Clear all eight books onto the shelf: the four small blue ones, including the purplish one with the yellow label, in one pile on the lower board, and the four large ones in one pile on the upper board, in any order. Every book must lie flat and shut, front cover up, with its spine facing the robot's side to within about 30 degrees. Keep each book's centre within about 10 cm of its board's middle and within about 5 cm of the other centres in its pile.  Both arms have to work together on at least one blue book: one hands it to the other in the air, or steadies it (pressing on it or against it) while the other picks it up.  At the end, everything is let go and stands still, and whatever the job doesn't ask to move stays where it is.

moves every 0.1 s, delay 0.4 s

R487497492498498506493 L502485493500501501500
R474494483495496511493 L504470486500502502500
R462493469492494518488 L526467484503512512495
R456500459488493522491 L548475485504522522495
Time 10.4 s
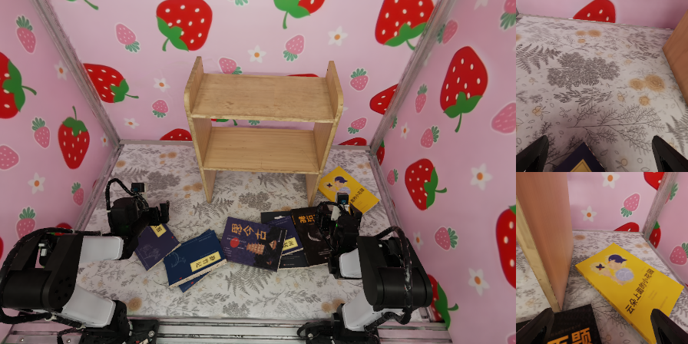C551 R573693375513527595599492488096 L415700376506549587600490499096

R461517448481495523486 L569497484503532534492
R466530442476496523490 L575509482504535541494
R464536448470497525482 L574507478511536545492
R459537456466498527486 L573506475515537546494
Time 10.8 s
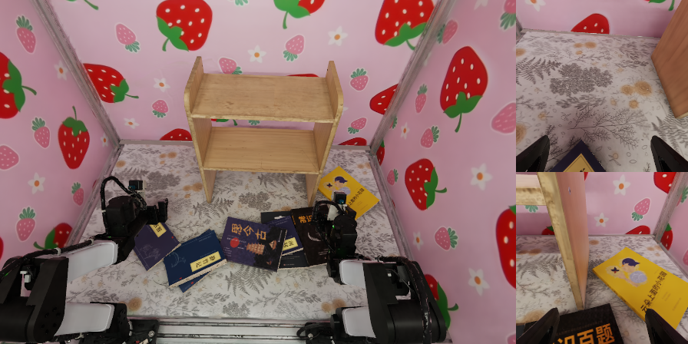C551 R562684370502525597600505497081 L423690373512544589599497488091

R444534470459499530475 L569502470521536545492
R432524480456501533481 L568497467525536543494
R428513493456505531475 L564496460528535540491
R429508500456508528484 L561495456530535539494
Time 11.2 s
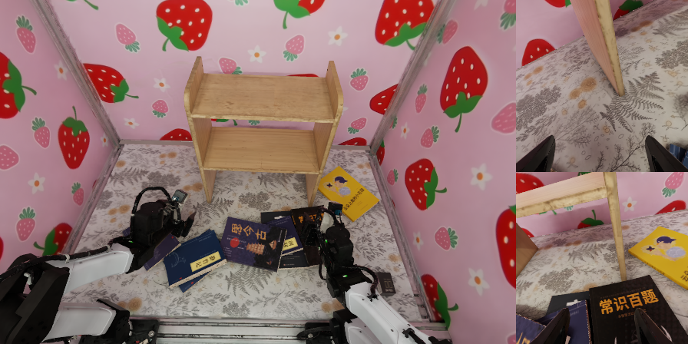C551 R547687356483540590595530505058 L450694364532548582578535449081

R438504518458510523479 L556493450533534536492
R444501533460511520487 L553493446534534534494
R455510537464510516489 L541496451532528528494
R465519533468509513495 L531500459529523523500
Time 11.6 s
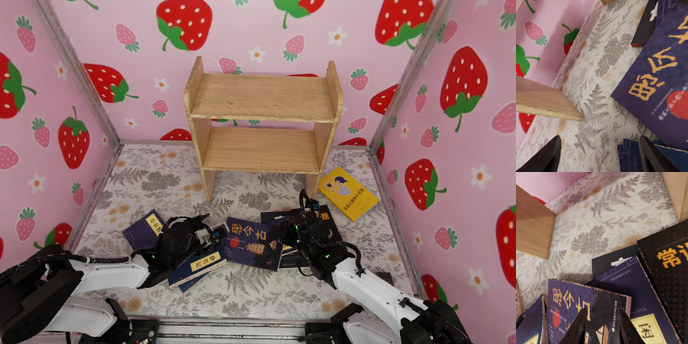C551 R523692354465566566583555488025 L474695348549546575529572437070

R480530516474506508493 L516508477522513515500
R488536506480504505500 L507512490515507508500
R496534497487503503500 L502514500510501502500
R499530496493502502500 L502512502507500498500
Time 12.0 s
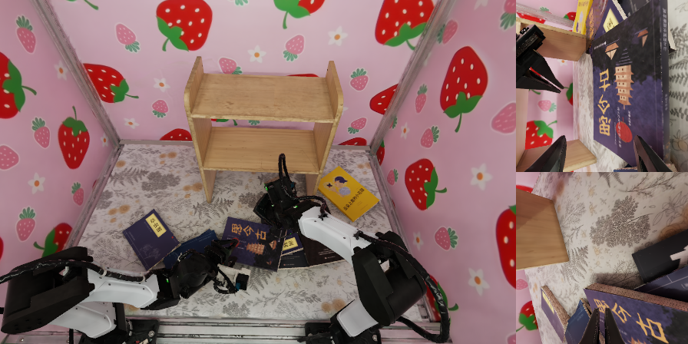C551 R505693370456577546569561462004 L490697329563542566483590459062

R499524499497501502500 L503509503505499496500
R501525499 L504506502504500495500
R501523500 L504502502504499494500
R502521499 L503502502503500494500
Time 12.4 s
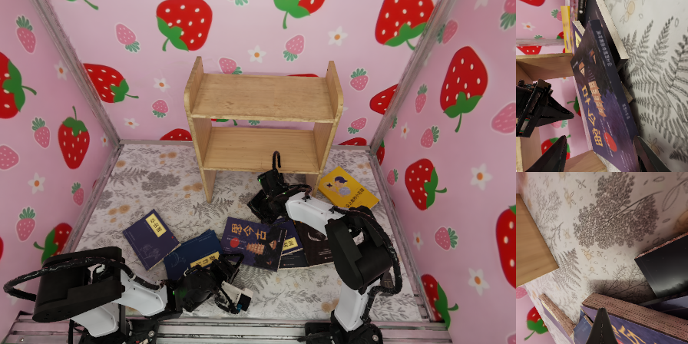C551 R502703372455582535566557451000 L491705326562543565471590469062

R502516500 L502500501503500495500
R502515500 L502500501502500496500
R502513499 L501502500
R503512498 L500503500
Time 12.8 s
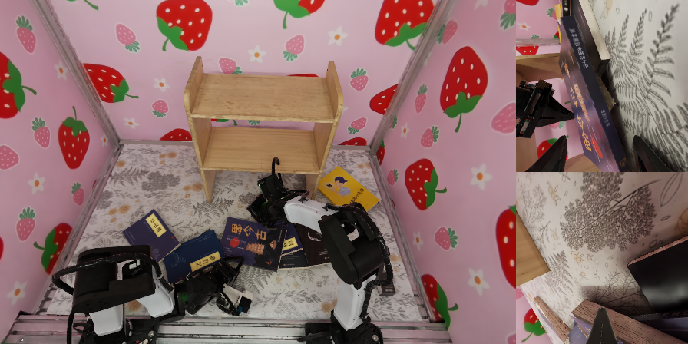C551 R501709371454582534565557450000 L491710327562541566471591471062

R503511497 L499503500
R503510497 L499503499
R504510497 L498503499
R504510496497501499500 L498503499
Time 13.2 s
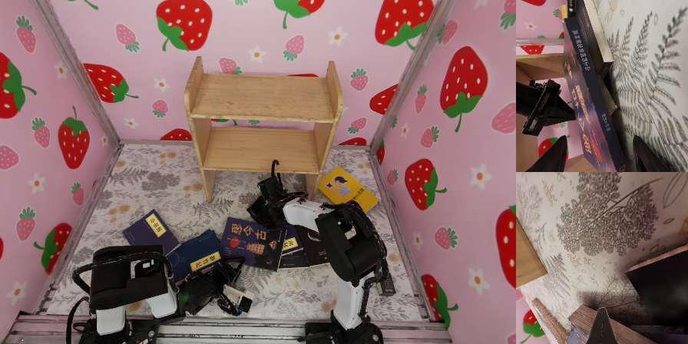C551 R501711372454581535565558451000 L492710327564538567475593472062

R504510496497501499500 L498503499
R504508496497501499500 L498503499
R502505498 L499503499
L498503499
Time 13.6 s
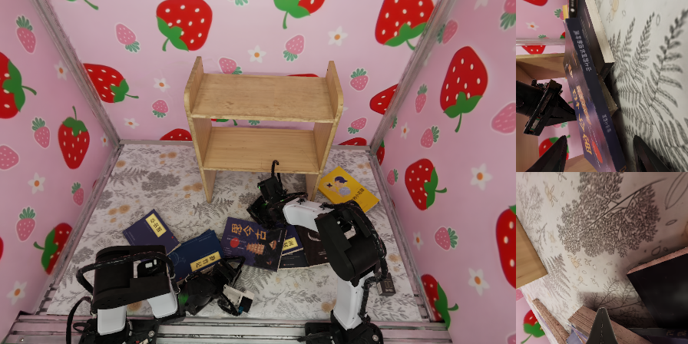C551 R501711372453581536565559451000 L492710327564537567475593472062

L499503499
L499503499
L499503499
L499503499
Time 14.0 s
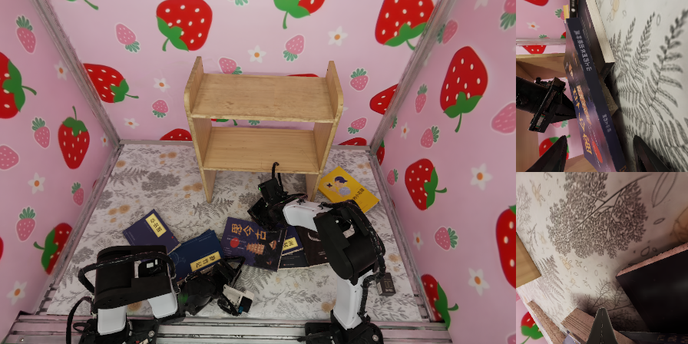C551 R502713371454582534565557450000 L492710327564536567476593473062

L499503499
R500500497 L501502507500497501500
R500500496 L504501514500494501500
R499500496 L505501522500491501500
R499499496 L506502527499490501500
R499498498 L503501528499490501500
R500498498 L501501526499491500500
R500498499 L500497518499494500500
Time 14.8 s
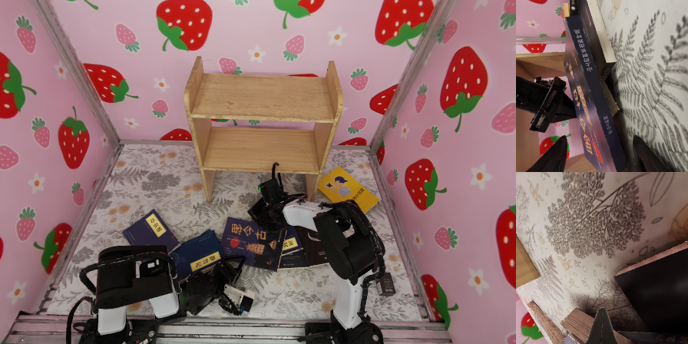C551 R502713371454582534565557449000 L493710328563536569476593473061

R500498498 L499493512499496500500
R512480500502500499500 L499487509499497500500
R524462500502499499500 L499481509
R542447492503496497500 L500475510499497498500
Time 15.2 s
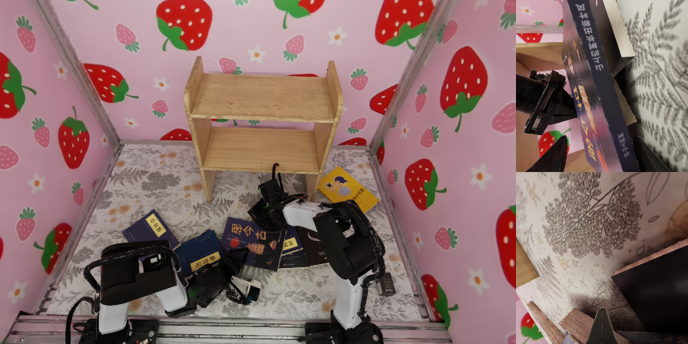C551 R502714371454582534564557448000 L495710334558536573477593472061

R557440486505494495500 L503468511500498496500
R563447473505491493500 L501464513499497488495
R564460460503488491500 L499462515498496481495
R568476455500487489500 L500472511499497481473
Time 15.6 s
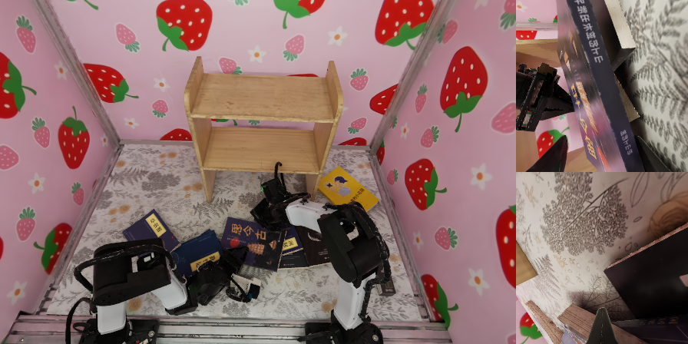C551 R508708370456583533565555447000 L494710335555541573473591469061

R573483458499487488500 L502483505500498484476
R574487459498488489500 L506488501501499487460
R572489457498487490500 L508491501502499488467
R560489453499486492500 L508484502503500488483
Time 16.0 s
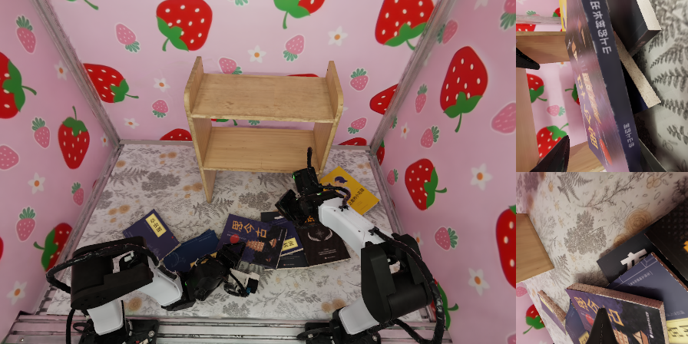C551 R530690363460583538569555454000 L491706338554541574478591465045

R549489451499485494500 L504497498499502497488
R524492462499485496500 L502488495501503498489
R506495476499487499500 L502477493504504498489
R494497487500489500500 L501465489510507496490
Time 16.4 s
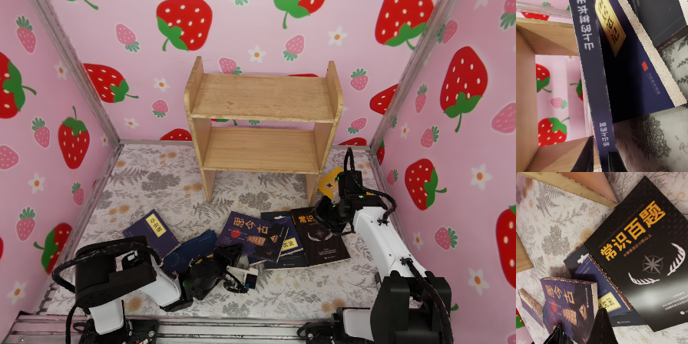C551 R554686355467587537575548454000 L491704339555534576488594467013

R493496494501493501500 L501455487515510493490
R495496497502495501500 L504458491513508492490
R496496498502496501500 L508460497511506490490
R496496498502497501500 L512461500509504488490
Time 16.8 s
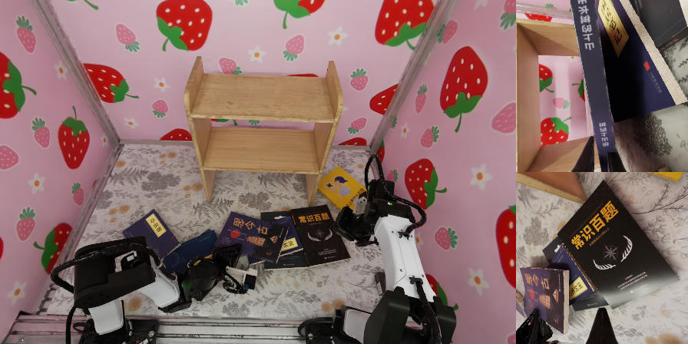C551 R565684345469589534580544459000 L491702338556533576487594469012

R498497499 L512463502507503487490
R499498500 L511463502506502486490
L511463502506502486490
L510465503506501486490
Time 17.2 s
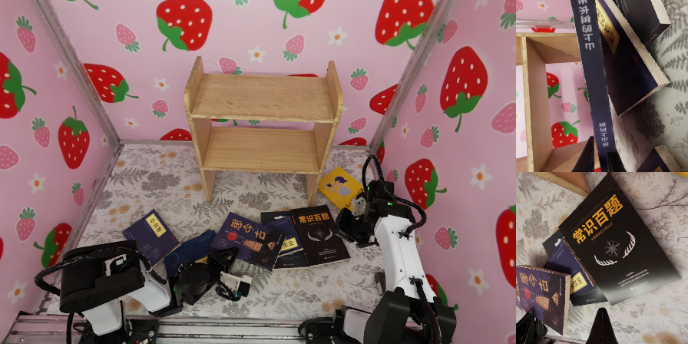C551 R564684344467589532582544463000 L488701335559531574481595475012

L508469503505500488490
L507476503504500490490
L505482503503500492490
L504488503502499494490
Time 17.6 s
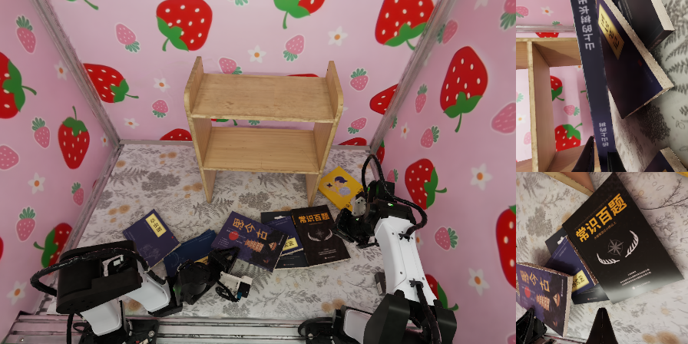C551 R563683344466588533582545464000 L490698334562528573483596478012

L503493502501499497490
L502497502
hold
L499502500
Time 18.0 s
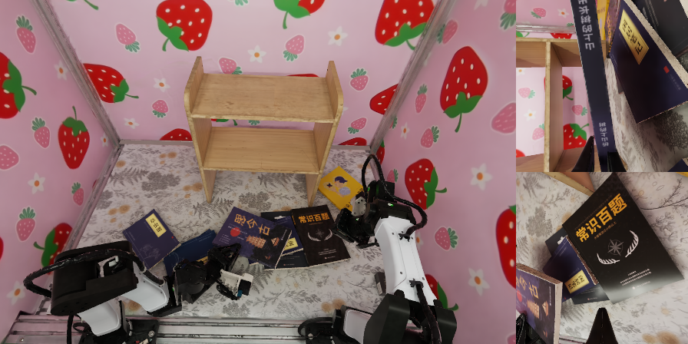C551 R563683344466588533582545464000 L491693335564522574489597480012

L499503500
L499503500
L499503500
L499503500
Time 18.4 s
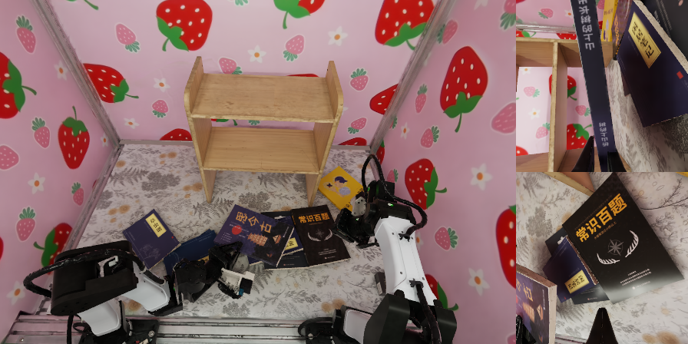C551 R563683344466588533582545464000 L492691335564519574492598482012

L499503500
L499503500
L499502500
L499502501
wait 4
L501479508501502499490
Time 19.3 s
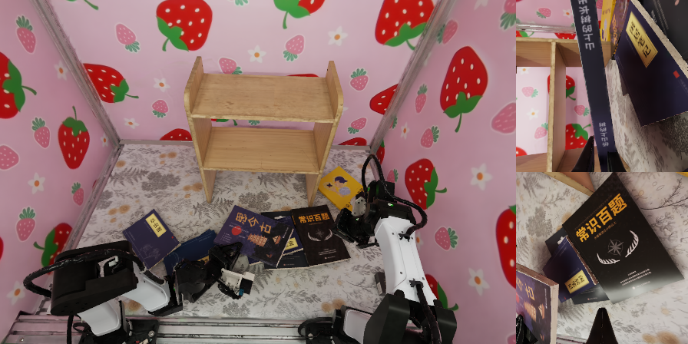C551 R563683344466588533582545464000 L492692335564521574491598481012

L503459515502503498490
L498434519504505497490
L494423519505507498490
L482427508504510503490
L475437499503511508490
L475445492501510511490
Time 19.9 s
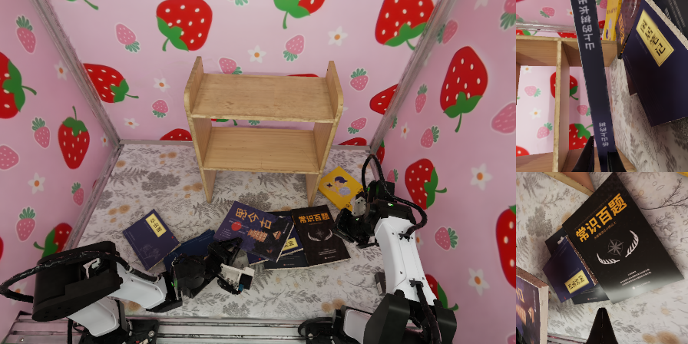C551 R563683344466588533582545464000 L491684338564518575494598482012

L479447491500508512490
L495445500499502511490
L506441510499496510490
L513439517499490509490
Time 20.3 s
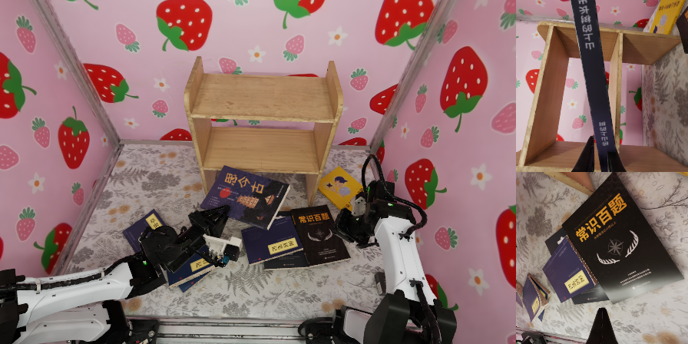C551 R563684344466588533582545464000 L482647343567502574505600493012

L512439519499485508490
L509447524499483507490
L505453530499482507490
L507476553499483507490
